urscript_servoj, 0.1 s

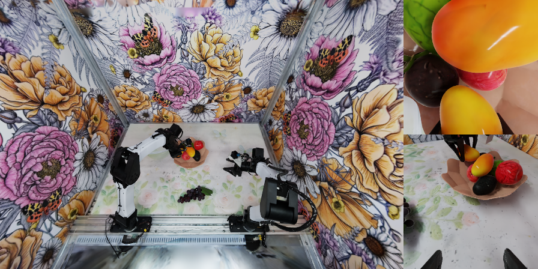R joints -12 82 40 -29 -63 -67, 283 -208 127, 33 85 -42, 93 -37 -1, 63. L joints -26 118 95 -55 3 38, 389 98 81, 16 -15 -98, -90 -43 -9, 49. Camera -131 -58 889, 65 0 -76, 0 -100 0
servoj([-0.2161, 1.4253, 0.7060, -0.5064, -1.1042, -1.1733]) # right
rq_move(84) # right
servoj([-0.4600, 2.0510, 1.6587, -0.9623, 0.0568, 0.6616]) # left
rq_move(123) # left

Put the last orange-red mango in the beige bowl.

servoj([-0.2161, 1.4253, 0.7071, -0.5064, -1.1042, -1.1733]) # right
rq_move(82) # right
servoj([-0.4600, 2.0510, 1.6584, -0.9619, 0.0558, 0.6602]) # left
rq_move(224) # left
